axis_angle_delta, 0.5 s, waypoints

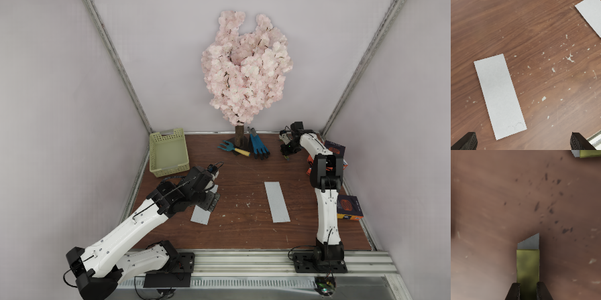R 562 -279 31, 32 12 -94, 32 -95 -1, 16. L 201 139 232, 47 -28 -83, -53 -85 -1, 78. Camera -120 59 887, 64 2 -77, 0 -100 -2

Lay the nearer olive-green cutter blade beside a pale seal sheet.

right position: 0.9 0.0 2.1; rotation: 0.12 -0.99 0.00 2.7; gripper: 1.2
left position: 0.0 0.0 0.0; rotation: 0.74 0.68 0.01 0.1; gripper: 7.8
